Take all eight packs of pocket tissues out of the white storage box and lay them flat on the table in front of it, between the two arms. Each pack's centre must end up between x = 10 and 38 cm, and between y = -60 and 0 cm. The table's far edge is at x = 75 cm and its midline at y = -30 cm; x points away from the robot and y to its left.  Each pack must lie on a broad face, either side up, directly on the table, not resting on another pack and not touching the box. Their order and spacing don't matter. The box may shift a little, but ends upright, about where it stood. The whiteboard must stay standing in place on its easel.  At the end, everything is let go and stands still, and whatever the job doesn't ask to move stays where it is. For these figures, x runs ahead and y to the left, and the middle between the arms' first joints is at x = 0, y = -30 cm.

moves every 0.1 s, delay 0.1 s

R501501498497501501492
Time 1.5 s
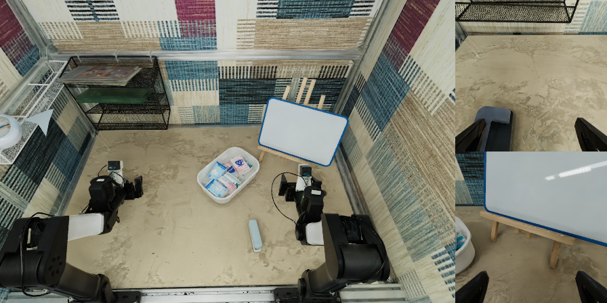C552 R562695373502525597600498499093 L405700375499544590600501501093

R502501497493502501492
R499496496490505502500
R497488497489507503500
R487489497487510505500
R481498495483513506500
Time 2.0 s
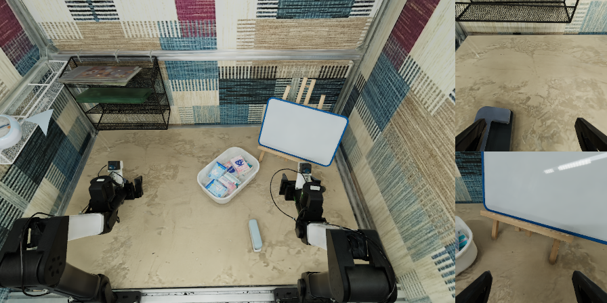C552 R560690372504532595600500495086 L405700375499544590600501501093

R474509492479514507500
R474513490477516507500
R474512488476517507500
R475511488477518506500
R474514488476518506500
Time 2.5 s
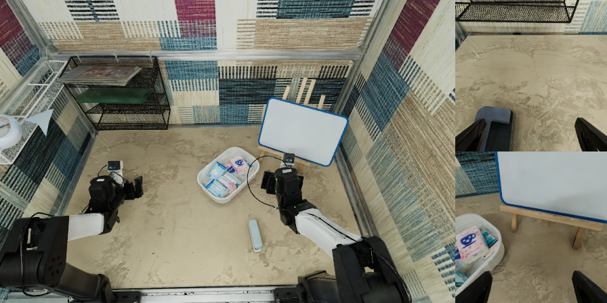C552 R543689372508552585599509485086 L405700375499544590600501501093

R475517486475518505500
R475516484474518505500
R474513484474518505500
R472512483474518505500
R470512481473518505500
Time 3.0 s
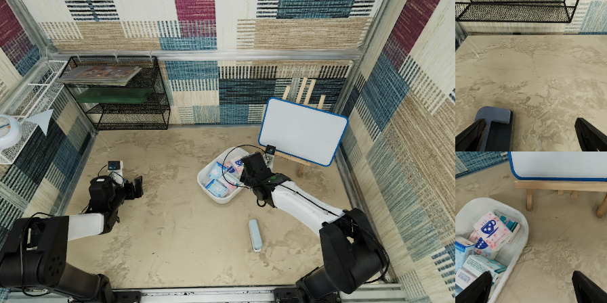C552 R526691372512575565594512468086 L405700375499544590600501501093

R468512479472517505500
R466512478471517505500
R466511477471516505500
R467511477471515505500
R469511476472514504500
